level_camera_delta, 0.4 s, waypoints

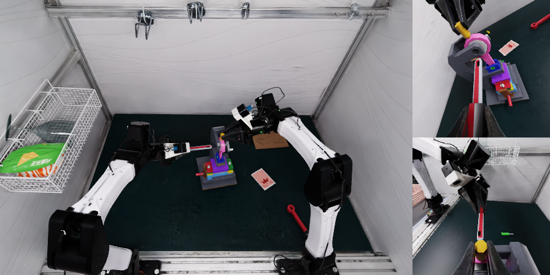R 70 590 502, -97 19 -18, -18 0 98, 14. L -71 637 472, 82 41 40, 12 57 -82, 22. Camera 877, 1 77 64, 100 -1 0

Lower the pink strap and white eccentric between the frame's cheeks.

R500506502499501499486 L513496503502496499487
